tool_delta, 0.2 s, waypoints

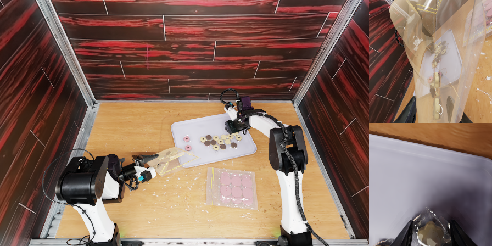R 237 882 677, -19 88 44, 91 0 41, 45. L -112 792 436, 88 10 47, 25 76 -61, 36. Camera 899, 0 78 63, 100 0 0

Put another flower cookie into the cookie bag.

R493498502500500501486 L500499500501499501496
